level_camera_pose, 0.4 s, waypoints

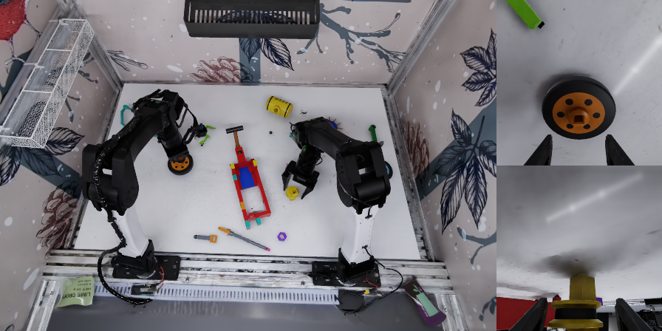R 145 873 347, -24 86 -46, 88 -2 -48, 61. L -247 833 467, 0 100 1, 49 1 -87, 46. Camera 908, -1 89 45, 100 1 0
R536718337476586454588498452061 L438708367500600501549501413046

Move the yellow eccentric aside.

R535719336476587456588500452062
